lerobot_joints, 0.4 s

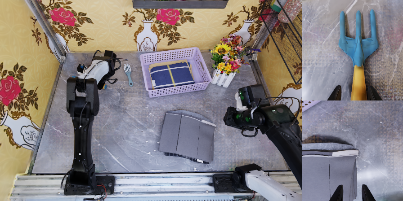R joints 11 59 54 -63 -2 25, 217 -264 161, 38 8 -92, -23 -96 -17, 27. L joints -6 141 114 -57 -39 -80, 502 359 30, 15 63 -76, 97 -24 0, 37. Camera -86 44 839, 51 0 -86, -1 -100 -1
{"right_j1.pos": 10.7, "right_j2.pos": 58.5, "right_j3.pos": 54.0, "right_j4.pos": -63.2, "right_j5.pos": -1.6, "right_j6.pos": 24.8, "right_grip.pos": 30, "left_j1.pos": -5.9, "left_j2.pos": 141.3, "left_j3.pos": 114.2, "left_j4.pos": -57.0, "left_j5.pos": -39.1, "left_j6.pos": -79.9, "left_grip.pos": 41}

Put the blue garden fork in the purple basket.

{"right_j1.pos": 10.7, "right_j2.pos": 58.5, "right_j3.pos": 54.0, "right_j4.pos": -63.2, "right_j5.pos": -1.6, "right_j6.pos": 24.8, "right_grip.pos": 31, "left_j1.pos": -5.8, "left_j2.pos": 143.2, "left_j3.pos": 113.0, "left_j4.pos": -52.5, "left_j5.pos": -38.7, "left_j6.pos": -79.2, "left_grip.pos": 0}
